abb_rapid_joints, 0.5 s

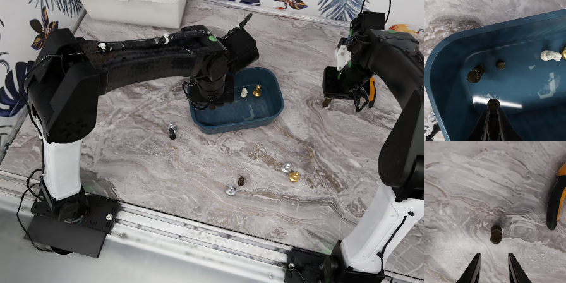R joints 8 116 91 -51 0 0, 435 -247 69, 21 3 -98, 13 -99 0, 31. L joints -42 116 91 -57 -11 -54, 335 53 76, 22 5 -98, 23 -97 0, 12. Camera -49 -50 722, 39 11 -92, 25 -97 -1
T_ROB_R: MoveAbsJ [7.7,116.2,90.6,-50.9,-0.1,-0.3], vmax, fine, tool0;
T_ROB_R: g_MoveTo 30.9;
T_ROB_L: MoveAbsJ [-42.1,115.7,90.9,-56.8,-10.5,-53.9], vmax, fine, tool0;
T_ROB_L: g_MoveTo 12.4;

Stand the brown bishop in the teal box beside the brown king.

T_ROB_R: MoveAbsJ [7.6,116.8,90.0,-49.5,-0.1,-0.2], vmax, fine, tool0;
T_ROB_R: g_MoveTo 32.4;
T_ROB_L: MoveAbsJ [-41.7,116.2,90.2,-55.8,-11.4,-54.9], vmax, fine, tool0;
T_ROB_L: g_MoveTo 0.0;
